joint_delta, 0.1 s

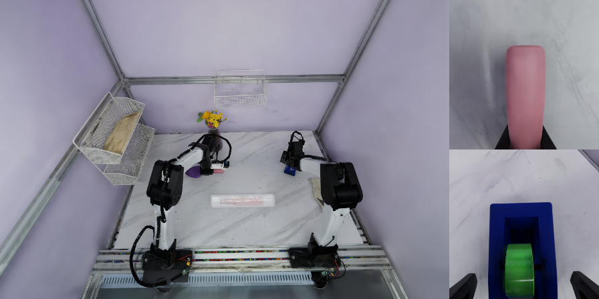R joints 3 110 65 -5 20 22, 475 -333 50, 61 -31 -73, -44 -90 1, 93. L joints -20 119 90 -49 2 70, 412 142 48, 19 -11 -97, -98 0 -20, 22. Camera -146 61 888, 65 0 -76, -2 -100 -1

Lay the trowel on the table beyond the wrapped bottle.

R499502498502492495501 L458515568487485443478
